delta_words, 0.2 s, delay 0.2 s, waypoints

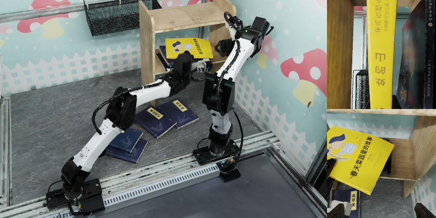R 272 641 1147, -39 46 80, 90 1 44, 79. L 116 715 1198, 12 -4 99, 0 100 4, 13. Camera 1018, 1 66 75, 100 -1 0

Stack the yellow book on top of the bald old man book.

R right 0 open 1 L right 3 down 25 away 3 tipnear 1 tipleft 1 close 13
